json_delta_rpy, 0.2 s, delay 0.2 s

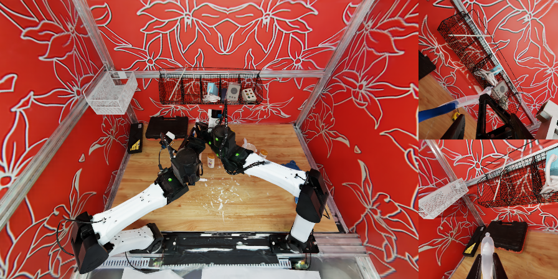R 390 107 359, 84 54 -6, 48 -78 -41, 13. L 317 133 379, 100 5 2, 1 -54 84, 49. Camera -128 62 873, 65 0 -76, 0 -100 0

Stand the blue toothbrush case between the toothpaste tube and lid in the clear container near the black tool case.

{"right": {"position": {"x": 0.2, "y": -0.2, "z": -0.1}, "rotation": {"roll": 0.1, "pitch": 0.0, "yaw": 0.0}, "grip": 0.10}, "left": {"position": {"x": -9.0, "y": 27.5, "z": 9.1}, "rotation": {"roll": 0.2, "pitch": -0.1, "yaw": -1.7}, "grip": 0.54}}
